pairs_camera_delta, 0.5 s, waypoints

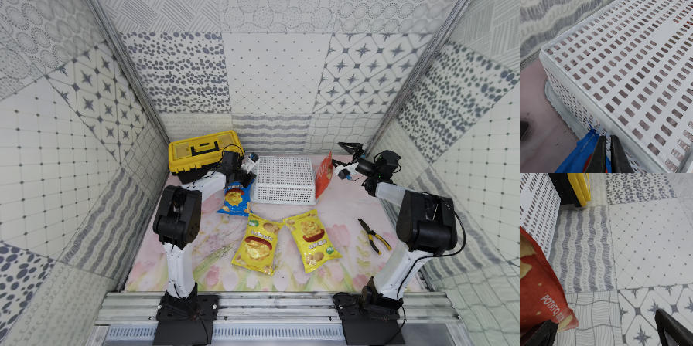R 329 -85 789, -75 -51 42, 6 -68 -73, 91. L -32 13 887, 57 3 82, 65 59 -47, 8. Camera 799, 0 -63 -78

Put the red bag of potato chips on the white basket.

R: position x=+6 y=+0 z=+6 rotation rx=-0.1 ry=+1.4 rz=+0.9 grip=+1 | L: position x=+0 y=+0 z=+0 grip=+1
